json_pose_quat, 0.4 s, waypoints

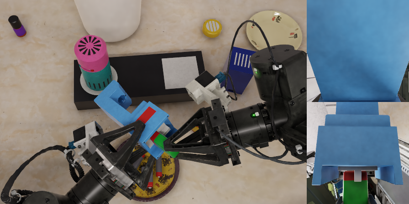R 146 -46 262, -17 93 -34, -16 -36 -92, 26. L 169 1 237, 70 -70 16, 17 37 91, 64. Camera 3 -2 745, 41 -2 -91, -1 -100 2
{"right": {"position": [0.146, -0.046, 0.262], "rotation": [0.564, -0.818, 0.017, 0.116], "gripper": 0.026}, "left": {"position": [0.169, 0.001, 0.237], "rotation": [0.747, 0.540, 0.359, 0.148], "gripper": 0.064}}

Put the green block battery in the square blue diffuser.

{"right": {"position": [0.141, -0.041, 0.259], "rotation": [0.556, -0.823, 0.028, 0.110], "gripper": 0.000}, "left": {"position": [0.171, 0.003, 0.237], "rotation": [0.743, 0.537, 0.367, 0.157], "gripper": 0.023}}
